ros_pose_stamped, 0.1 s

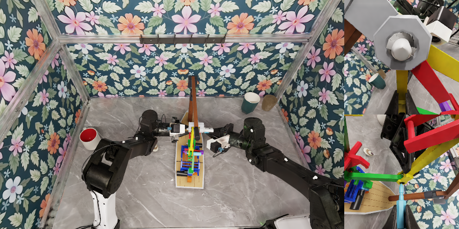R 356 -88 208, 52 80 -30, 50 0 86, 12. L 351 -21 228, -6 -100 2, -85 4 -53, 11. Camera -107 72 900, 63 -1 -78, -1 -100 0
right_pose: {position: {x: 0.3556, y: -0.0882, z: 0.2080}, orientation: {x: 0.390, y: 0.704, z: 0.592, w: 0.038}}
right_gripper: {position: 0.0119}
left_pose: {position: {x: 0.3513, y: -0.0213, z: 0.2284}, orientation: {x: 0.322, y: -0.623, z: 0.611, w: 0.366}}
left_gripper: {position: 0.0112}

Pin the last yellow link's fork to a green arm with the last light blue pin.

right_pose: {position: {x: 0.3580, y: -0.0875, z: 0.2080}, orientation: {x: 0.397, y: 0.702, z: 0.590, w: 0.039}}
right_gripper: {position: 0.0005}
left_gripper: {position: 0.0000}
